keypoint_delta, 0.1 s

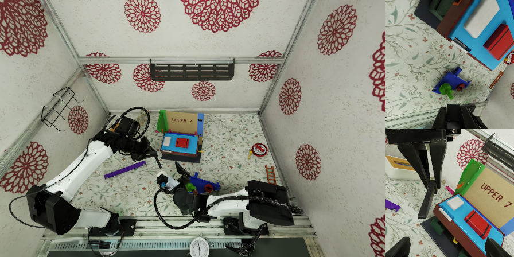R -102 670 319, -45 6 89, 76 -50 42, 75. L -190 665 401, 54 82 21, 71 -57 42, 13. Camera 879, 0 77 64, 100 0 0

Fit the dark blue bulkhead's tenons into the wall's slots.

R525507495514523507530532507 L500500500490508494509493506
